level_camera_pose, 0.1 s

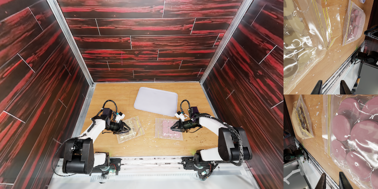R 226 810 331, -79 61 -1, 61 79 -3, 16. L -94 790 314, 80 60 3, 60 -80 3, 23. Camera 885, 0 78 62, 100 0 0
R556702333421561499561579497016 L476698329580560503560420503023

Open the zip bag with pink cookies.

R555708338424565507564576493016 L496698338574567500567426501024
